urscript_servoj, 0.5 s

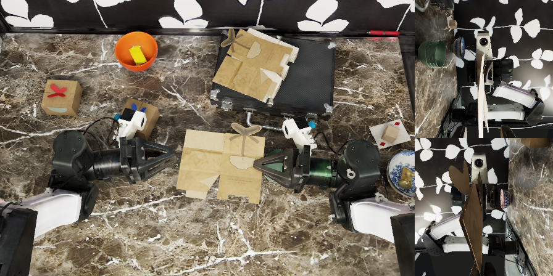R joints 10 93 26 65 -73 90, 278 -91 170, 13 99 -2, -4 -1 -100, 2. L joints -10 95 30 59 71 -85, 296 90 174, 14 -99 -2, 2 -1 100, 29. Camera -1 -3 939, 40 2 -92, 1 -100 -2
servoj([0.1716, 1.6307, 0.4550, 1.1377, -1.2744, 1.5673]) # right
rq_move(249) # right
servoj([-0.1767, 1.6658, 0.5315, 1.0376, 1.2438, -1.4865]) # left
rq_move(174) # left

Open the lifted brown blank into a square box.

servoj([0.2333, 1.5492, 0.3674, 1.1650, -1.0758, 1.5775]) # right
rq_move(253) # right
servoj([-0.1421, 1.2917, 0.5885, 0.3776, 1.0658, -0.9703]) # left
rq_move(172) # left
